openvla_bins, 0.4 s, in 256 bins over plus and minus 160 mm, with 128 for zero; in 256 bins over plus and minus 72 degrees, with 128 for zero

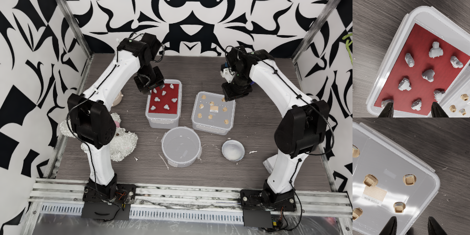R 227 -83 836, -2 35 94, 95 -30 13, 32. L -87 -113 819, 17 36 92, 89 -45 2, 42. Camera 843, -1 -47 -88

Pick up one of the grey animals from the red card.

128 128 128 128 128 128 87 130 125 128 129 128 128 113
